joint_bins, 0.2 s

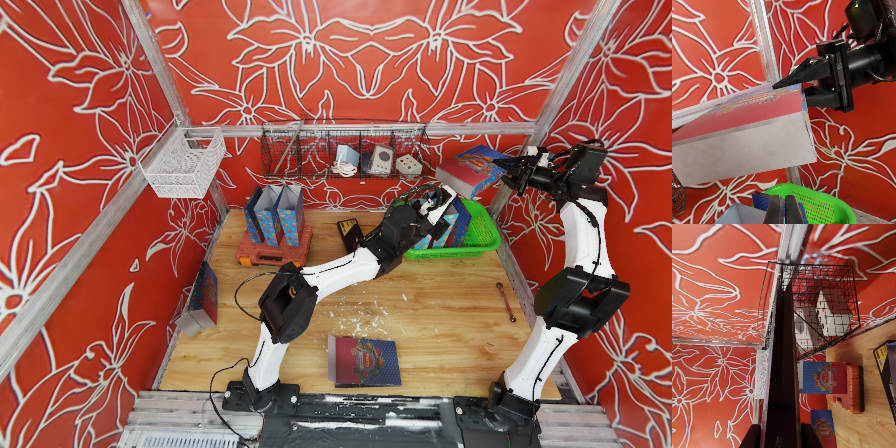R joints -19 116 123 -29 -71 64, 514 -313 408, 61 79 -10, 2 -15 -99, 24. L joints -51 115 95 28 -1 12, 397 -172 373, 64 -75 16, -73 -66 -21, 0. Camera -151 72 881, 67 6 -74, 7 -100 -2

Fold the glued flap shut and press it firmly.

128 128 128 128 128 128 54 127 128 128 128 127 128 0
